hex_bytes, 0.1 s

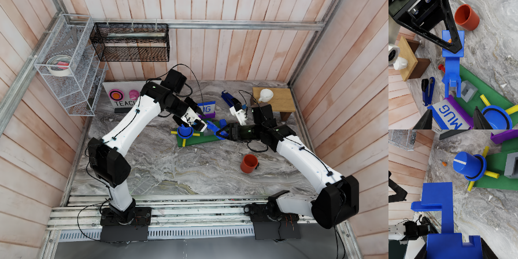R 126 733 447, -81 54 25, 59 75 30, 48. L 33 682 480, 69 72 5, -58 60 -56, 43. Camera 950, 2 84 54, 100 -2 0

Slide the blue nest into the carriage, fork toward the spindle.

7F18058057F0800809F397FF8098008008008008CE
